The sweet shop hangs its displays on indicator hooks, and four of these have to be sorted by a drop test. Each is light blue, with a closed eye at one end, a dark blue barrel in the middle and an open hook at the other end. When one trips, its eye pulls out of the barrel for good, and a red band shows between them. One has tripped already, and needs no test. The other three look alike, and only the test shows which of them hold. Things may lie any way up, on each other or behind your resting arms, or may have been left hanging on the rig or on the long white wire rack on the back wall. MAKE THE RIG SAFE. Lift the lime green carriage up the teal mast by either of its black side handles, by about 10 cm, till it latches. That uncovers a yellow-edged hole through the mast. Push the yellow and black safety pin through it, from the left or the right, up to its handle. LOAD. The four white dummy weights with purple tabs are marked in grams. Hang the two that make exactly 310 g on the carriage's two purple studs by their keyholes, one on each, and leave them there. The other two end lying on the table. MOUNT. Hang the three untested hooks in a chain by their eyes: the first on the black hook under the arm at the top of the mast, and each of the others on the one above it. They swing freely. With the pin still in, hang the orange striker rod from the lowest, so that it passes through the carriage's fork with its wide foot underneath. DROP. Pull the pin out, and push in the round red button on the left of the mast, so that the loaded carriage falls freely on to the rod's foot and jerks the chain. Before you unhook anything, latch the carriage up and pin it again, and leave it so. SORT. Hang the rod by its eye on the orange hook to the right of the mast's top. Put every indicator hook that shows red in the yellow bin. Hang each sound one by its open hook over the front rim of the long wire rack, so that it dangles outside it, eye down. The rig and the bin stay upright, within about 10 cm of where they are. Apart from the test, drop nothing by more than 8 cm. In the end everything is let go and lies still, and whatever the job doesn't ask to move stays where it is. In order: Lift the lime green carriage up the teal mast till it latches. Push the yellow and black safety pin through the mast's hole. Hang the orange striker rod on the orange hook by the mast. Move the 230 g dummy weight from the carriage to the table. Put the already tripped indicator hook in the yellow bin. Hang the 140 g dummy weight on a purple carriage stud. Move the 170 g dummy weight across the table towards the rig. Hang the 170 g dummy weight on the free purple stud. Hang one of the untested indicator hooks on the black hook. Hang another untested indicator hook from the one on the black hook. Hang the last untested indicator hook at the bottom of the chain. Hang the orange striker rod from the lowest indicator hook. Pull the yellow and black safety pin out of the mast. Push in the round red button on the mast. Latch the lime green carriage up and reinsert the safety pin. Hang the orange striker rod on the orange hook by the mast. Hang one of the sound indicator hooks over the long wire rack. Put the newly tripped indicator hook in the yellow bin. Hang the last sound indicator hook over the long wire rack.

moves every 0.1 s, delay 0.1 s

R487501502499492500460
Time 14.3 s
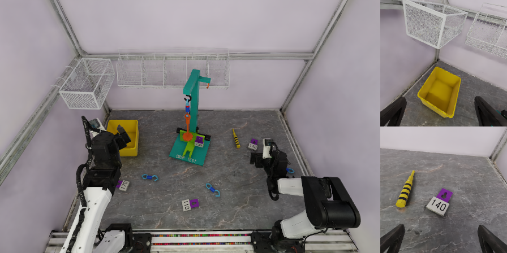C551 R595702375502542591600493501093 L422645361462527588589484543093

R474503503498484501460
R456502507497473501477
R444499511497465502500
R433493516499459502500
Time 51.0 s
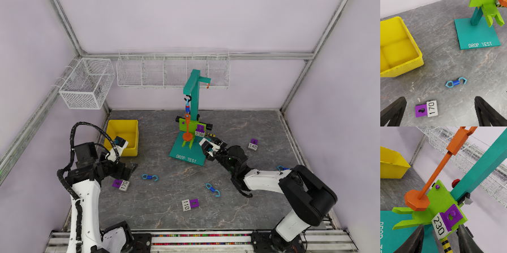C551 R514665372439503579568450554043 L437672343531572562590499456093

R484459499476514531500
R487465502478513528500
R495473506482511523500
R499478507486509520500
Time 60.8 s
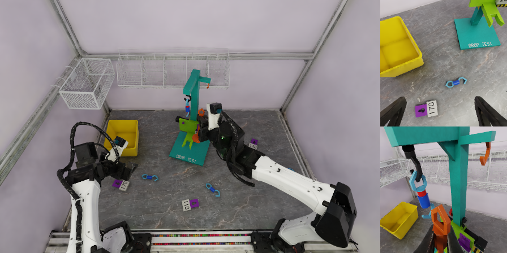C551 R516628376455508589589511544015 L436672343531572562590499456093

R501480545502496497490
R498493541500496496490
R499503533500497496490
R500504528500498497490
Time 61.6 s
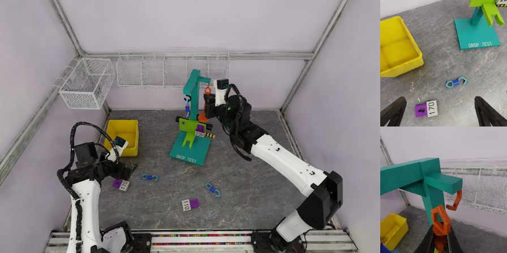C551 R519622391455507589589510545015 L436672343531572562590499456093

R498500508
R498500508
R499501507
R499502505
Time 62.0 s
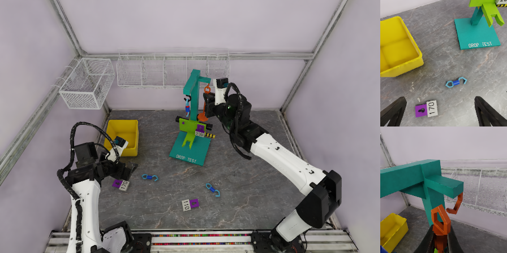C551 R519621392454507589589509545015 L436672343531572562590499456093

R499501502
hold
hold
hold
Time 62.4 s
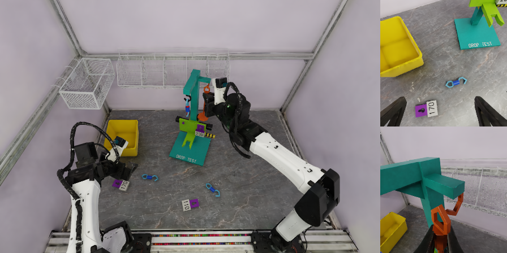C551 R518622393453508588588508546015 L436672343531572562590499456093

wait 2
R501500502
R501500504
R501500505
R500500506
R501502507
R501502508501500501490
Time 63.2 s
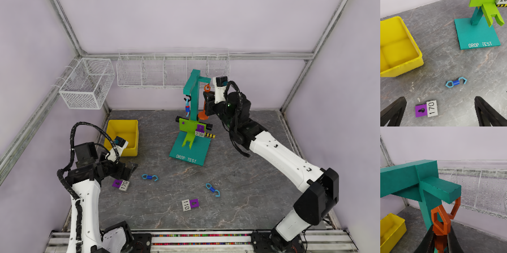C551 R519621394454507588589508546015 L436672343531572562590499456093

R502505508
R501507508500500500490
R500504505
R499502503
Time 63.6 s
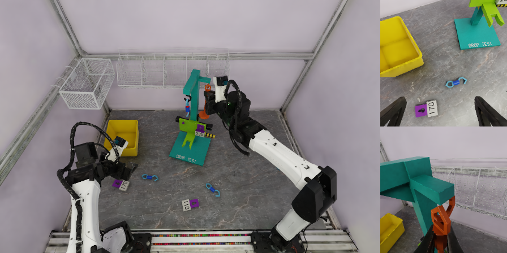C551 R520623397454509589589508545015 L436672343531572562590499456093

hold
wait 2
R500497502503500501490
R500496504504500502490
R501496505509501501490
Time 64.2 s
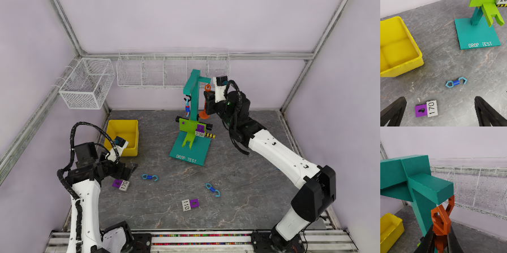C551 R520623397454507589589508545015 L436672343531572562590499456093

R501497505512501499490
R502501505513502498490
R503504505512502498490
R503508505507502498490
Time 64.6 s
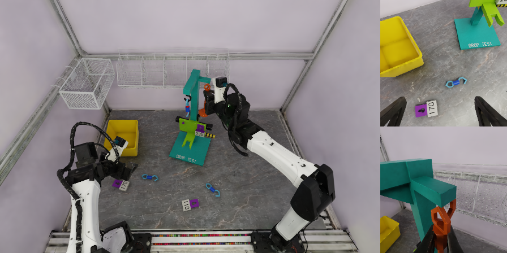C551 R519623398454500589589502546015 L436672343531572562590499456093

R503512504502501499490
R503512503
R503512502
R503512502
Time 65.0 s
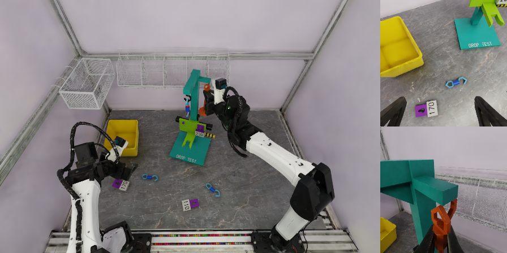C551 R519623399453497588588500547015 L436672343531572562590499456093

R503512502
R503512502
R503512502
R502510502
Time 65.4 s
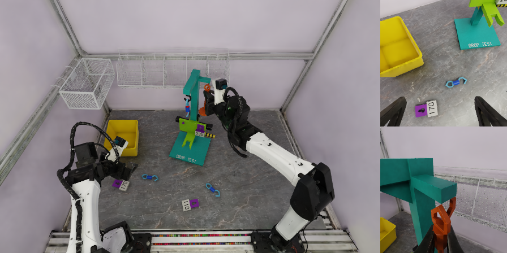C551 R520624399454498589589500546015 L436672343531572562590499456093

R500505501
R500503500
R500503500
R500503500
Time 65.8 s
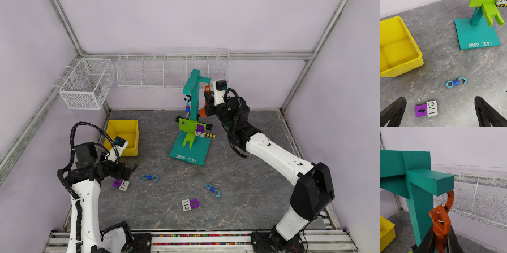C551 R520625399454498589589500546015 L436672343531572562590499456093

R500503500
R500503500
R500503500
R500503500
R500503500
R500503500
R500503500
R500503500499501499540
R500503500499501499540
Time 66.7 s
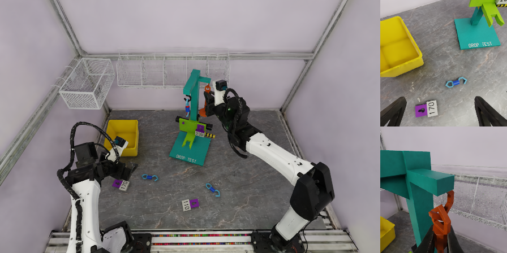C551 R520625399454497589589500546026 L436672343531572562590499456093

R500502500500500499531
R499499500500499500505
R498498499
R498497499
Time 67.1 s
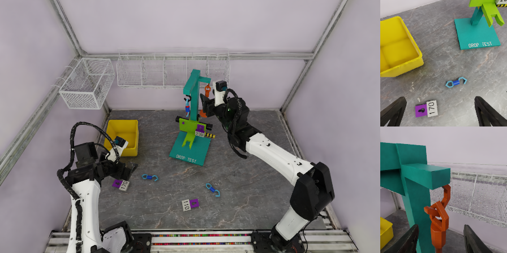C551 R521626399456499590590500545057 L436672343531572562590499456093

R498497499
R498497499
R502495490501499501500
R507494481502500501500
R518496474502505502500
R528490468503509505500
R529498469503519508500
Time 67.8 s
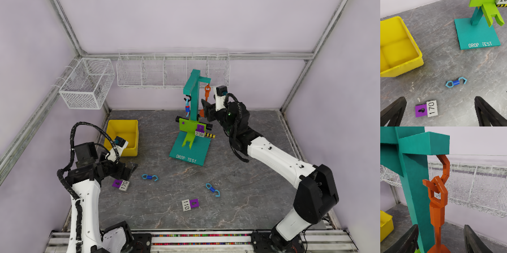C551 R523632396457504590590500543057 L436672343531572562590499456093

R529512472501528510500
R517537476498534509500
R510555478496537507500
R501562481496538505500
